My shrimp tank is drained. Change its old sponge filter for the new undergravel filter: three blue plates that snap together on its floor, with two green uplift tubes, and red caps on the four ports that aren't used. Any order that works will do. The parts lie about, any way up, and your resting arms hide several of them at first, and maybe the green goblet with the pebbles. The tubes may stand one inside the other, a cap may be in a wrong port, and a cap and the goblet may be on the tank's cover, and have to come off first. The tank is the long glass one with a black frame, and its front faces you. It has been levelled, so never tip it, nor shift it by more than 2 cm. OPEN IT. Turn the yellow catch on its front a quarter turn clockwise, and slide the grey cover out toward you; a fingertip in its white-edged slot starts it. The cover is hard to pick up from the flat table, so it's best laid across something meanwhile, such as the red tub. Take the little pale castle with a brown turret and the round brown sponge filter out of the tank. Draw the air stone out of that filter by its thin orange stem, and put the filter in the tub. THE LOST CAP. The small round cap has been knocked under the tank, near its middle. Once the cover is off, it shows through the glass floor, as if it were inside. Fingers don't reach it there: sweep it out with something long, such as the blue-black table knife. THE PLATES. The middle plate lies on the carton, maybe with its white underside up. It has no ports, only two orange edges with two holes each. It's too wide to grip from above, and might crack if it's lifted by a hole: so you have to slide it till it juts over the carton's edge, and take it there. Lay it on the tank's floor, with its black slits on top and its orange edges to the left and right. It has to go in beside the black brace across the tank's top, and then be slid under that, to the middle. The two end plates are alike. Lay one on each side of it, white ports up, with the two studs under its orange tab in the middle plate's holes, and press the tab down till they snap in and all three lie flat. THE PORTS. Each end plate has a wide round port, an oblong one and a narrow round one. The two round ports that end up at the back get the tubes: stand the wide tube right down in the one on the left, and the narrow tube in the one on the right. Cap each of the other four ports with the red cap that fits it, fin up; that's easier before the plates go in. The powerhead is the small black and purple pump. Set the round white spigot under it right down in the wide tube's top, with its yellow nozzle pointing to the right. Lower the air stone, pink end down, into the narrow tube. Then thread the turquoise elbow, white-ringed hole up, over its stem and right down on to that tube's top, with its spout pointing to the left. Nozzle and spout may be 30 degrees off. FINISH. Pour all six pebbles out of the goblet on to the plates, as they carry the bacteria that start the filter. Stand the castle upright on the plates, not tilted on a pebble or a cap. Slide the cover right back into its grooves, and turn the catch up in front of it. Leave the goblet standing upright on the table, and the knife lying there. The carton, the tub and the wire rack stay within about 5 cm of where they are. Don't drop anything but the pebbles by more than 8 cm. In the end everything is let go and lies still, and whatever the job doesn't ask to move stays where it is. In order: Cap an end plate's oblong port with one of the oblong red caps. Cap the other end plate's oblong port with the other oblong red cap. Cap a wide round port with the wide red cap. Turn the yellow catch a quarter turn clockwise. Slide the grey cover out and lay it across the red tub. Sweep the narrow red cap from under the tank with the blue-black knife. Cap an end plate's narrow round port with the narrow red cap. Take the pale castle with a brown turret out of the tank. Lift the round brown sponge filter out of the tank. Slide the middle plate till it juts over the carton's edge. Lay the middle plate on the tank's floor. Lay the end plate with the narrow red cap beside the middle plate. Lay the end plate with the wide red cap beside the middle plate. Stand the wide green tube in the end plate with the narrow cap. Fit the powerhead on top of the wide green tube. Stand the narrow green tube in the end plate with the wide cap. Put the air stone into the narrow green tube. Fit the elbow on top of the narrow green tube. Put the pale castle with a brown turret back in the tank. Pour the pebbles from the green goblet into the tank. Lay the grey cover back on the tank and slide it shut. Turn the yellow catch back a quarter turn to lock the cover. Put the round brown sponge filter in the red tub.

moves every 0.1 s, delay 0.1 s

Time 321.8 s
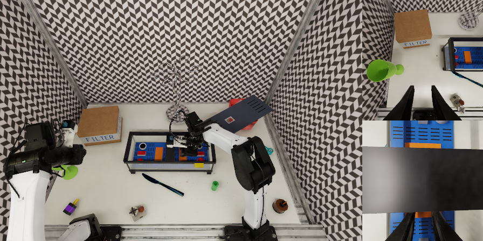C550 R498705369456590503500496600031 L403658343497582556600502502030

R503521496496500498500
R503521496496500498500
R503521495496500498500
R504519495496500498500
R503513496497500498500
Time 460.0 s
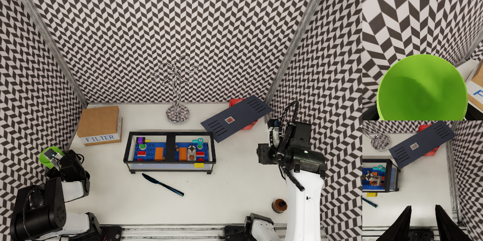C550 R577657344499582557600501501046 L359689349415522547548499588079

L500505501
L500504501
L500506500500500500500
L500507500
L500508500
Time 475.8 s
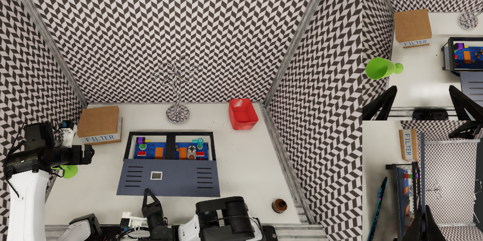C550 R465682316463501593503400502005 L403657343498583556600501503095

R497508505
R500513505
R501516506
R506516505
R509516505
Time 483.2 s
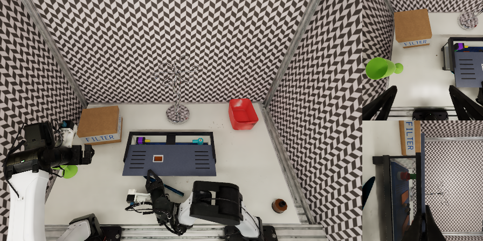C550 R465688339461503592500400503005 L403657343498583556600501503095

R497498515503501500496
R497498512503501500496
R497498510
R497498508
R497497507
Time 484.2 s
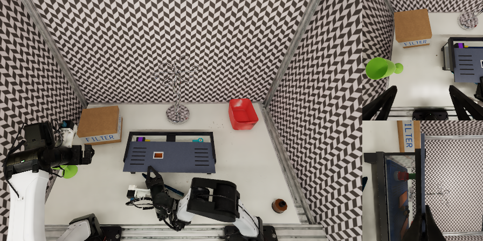C550 R465689343463501593500400501005 L403657343498583556600501503095

R499496499
R499496499
R499497499
R499497499
R499497499
R499497499
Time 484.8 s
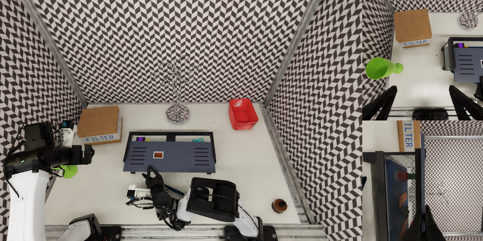C550 R465689343463501593500400501005 L403657343498583556600501503095

R499497499
R499497499
R499497499
R499497499
R499497500
R499497499
R499497500
R499498500
R499498500
R499498499
R499498499
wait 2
R500498500500500500526
R500499500500500500526
R500499500499499501518
R501501500498499503500
R501502500498499503500
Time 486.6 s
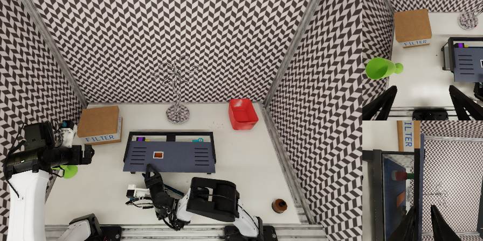C550 R464688343463500593497400499029 L403657343498583556600501503095

R501502499498499503500
R503503485498501503500
R505505470498502502500
R505506459498501499500
R503506453498499498500
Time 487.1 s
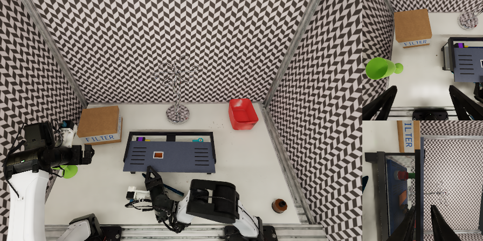C550 R465689339463501593498400500029 L403657343498583556600501503095

R509497471495495496470
R516489489492492493470
R520484501489491491489
R517486505487490491500
R514499504484489488500
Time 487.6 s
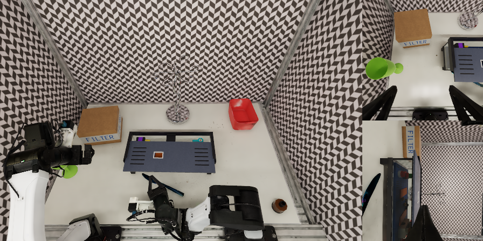C550 R469680330456507590498400506000 L403657343498583556600501503095

R514511501482488484500
R515515500478488482500
R516514499475489483500
R515508501467490484500
R515504502461490486500
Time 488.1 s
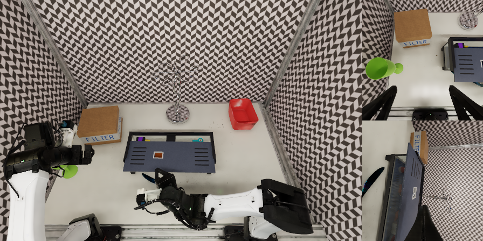C550 R475673334449528581488404526000 L403657343498583556600501503095

R512507507453493487500
R511514507447494487500
R503526508443498488500
R498538507440500488500
R495545504439504490500
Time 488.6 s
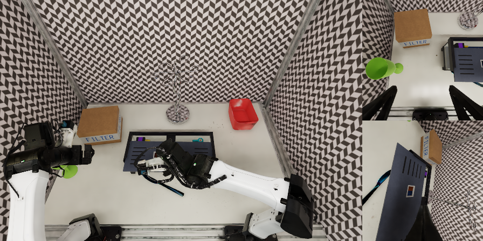C550 R475664347449564557485428568000 L403657343498583556600501503095

R495541502439507493500
R495532502444510497500
R493524503448511499500
R496531496460508499500
R499539490471505498500
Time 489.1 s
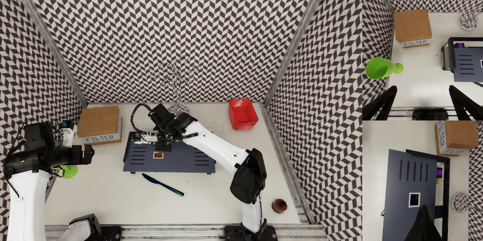C550 R470672361454587518497478597000 L403657343498583556600501503095

R504536482479501497500
R501525483486499497500
R501519486489498498500
R501518488491498497500
R502518489491498497500
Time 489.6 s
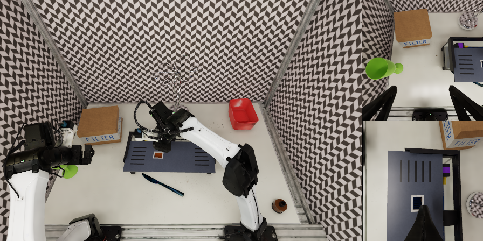C550 R470677360454589507501492600000 L403657343498583556600501503095

R502518489492498497500
R502516491493499497500
R502511493495499497500
R501505496
hold
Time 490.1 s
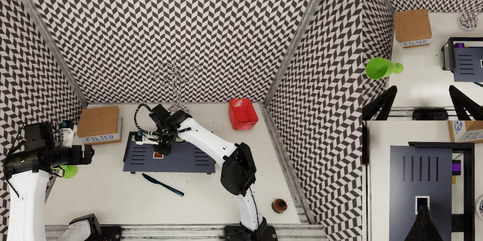C550 R471682358457590500499499600000 L403657343498583556600501503095

R500497501
R499496501
R499497502
R499496502
R499496502
R499496502
R499497502
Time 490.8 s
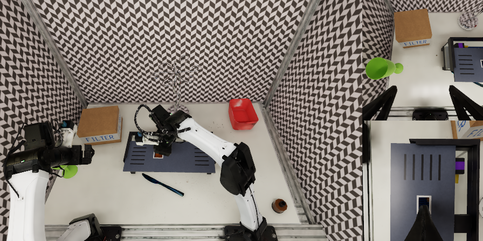C550 R471682357458591499499500600000 L403657343498583556600501503095

R499498501
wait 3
R499506502501501501500
R498513502502502502500
R498519502
R500519500
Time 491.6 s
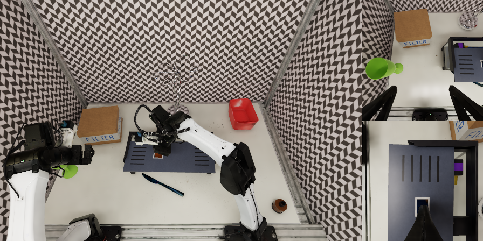C550 R470685358457590500500500600000 L403657343498583556600501503095

R499509502502502502500
R498502502502501502500
R499501501
R501504499
R502507498
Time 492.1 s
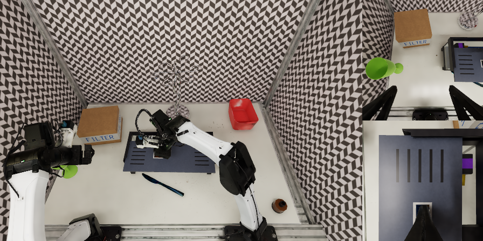C550 R470690358457590500500500600000 L403657343498583556600501503095

R503508497
R502506498501501500500
R501502499
hold
R502499499
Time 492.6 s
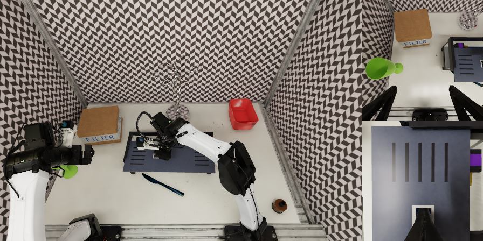C550 R470693358457590500500500600000 L403657343498583556600501503095

R502499498
R502499498
R502498498
R502497498
R502497498
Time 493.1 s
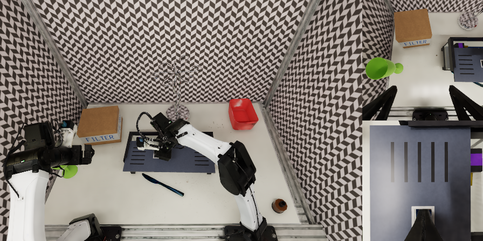C550 R470693358457590500501500600000 L403657343498583556600501503095

R502498499
hold
hold
hold
hold
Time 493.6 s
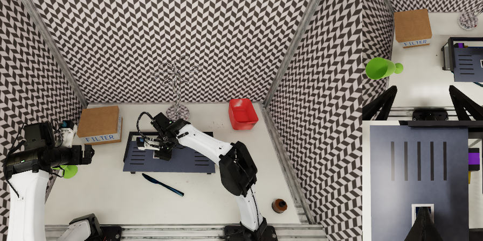C550 R471693358457590501502499600000 L403657343498583556600501503095

hold
R500500506
R501500513
R501499521
R500500527
R500507530
R502514526497499498500
R502514526
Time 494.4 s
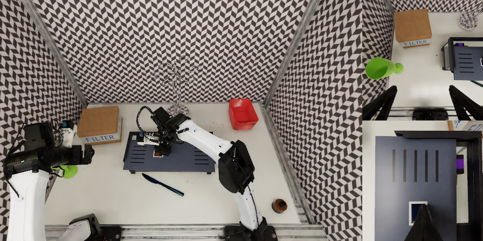C550 R470689362456590501501499600000 L403657343498583556600501503095

R502513525
R502512523
R501512523
R501512523
R501512523
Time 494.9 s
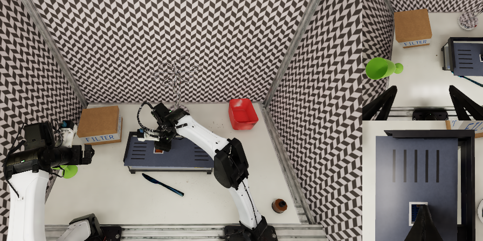C550 R470689366457590500500500600000 L403657343498583556600501503095

R501513521
R502513519
R502513517
R502514515
R502514514
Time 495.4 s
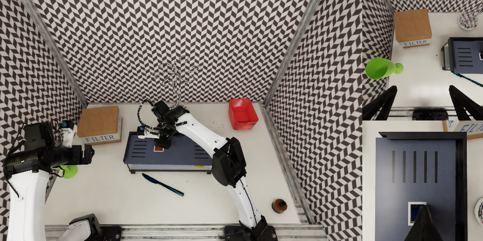C550 R470688369457590500500500600000 L403657343498583556600501503095

R501514512
R500514511
R500514511
R501514509
R501513508
